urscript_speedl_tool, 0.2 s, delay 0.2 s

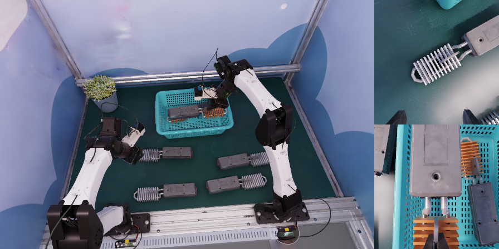R 73 759 616, -48 88 -4, -10 -1 99, 5. L -235 803 427, 22 90 38, 86 1 -51, 59. Camera 936, -2 82 57, 100 3 0

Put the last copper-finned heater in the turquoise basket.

speedl(in_tool([0.001, 0.003, 0.006, 0.00, 0.00, 0.00]), a=5) # right
rq_move(255) # right
speedl(in_tool([0.000, 0.000, 0.000, 0.00, 0.00, 0.00]), a=5) # left
rq_move(88) # left
